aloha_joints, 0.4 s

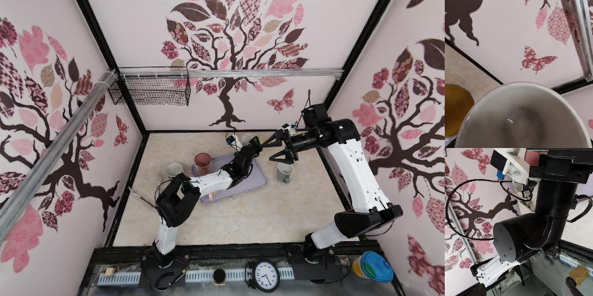R joints 13 88 112 -84 -51 43, 266 -107 371, 12 83 -54, -21 -51 -83, 69. L joints -50 112 78 24 -29 -63, 432 -79 232, 93 -33 -14, -7 -54 84, 81. Camera -138 75 877, 64 -2 -76, -3 -100 0
[-0.867, 1.955, 1.364, 0.419, -0.514, -1.106, 0.87, 0.225, 1.543, 1.952, -1.469, -0.897, 0.756, 0.73]

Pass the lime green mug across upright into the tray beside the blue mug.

[-0.922, 2.048, 1.723, -0.288, -0.476, -0.799, 0.67, 0.424, 1.160, 1.711, -1.641, -0.576, 0.627, 0.73]
